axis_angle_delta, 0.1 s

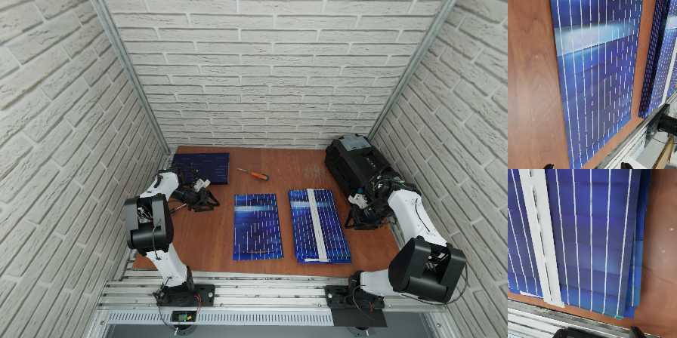R 210 -314 142, -2 30 -95, 0 -95 -30, 40. L 305 232 121, 0 -74 -67, 2 -67 74, 41. Camera -122 63 878, 64 0 -77, 1 -100 0

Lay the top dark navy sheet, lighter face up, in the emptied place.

done
